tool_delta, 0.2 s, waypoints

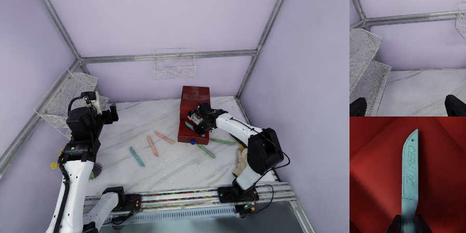R 125 730 478, -27 92 28, 75 1 67, 16. L -330 453 430, -15 21 97, 99 7 13, 90. Camera 847, -1 78 63, 100 2 0

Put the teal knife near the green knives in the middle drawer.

R502499506498501499520 L500500500500500500500
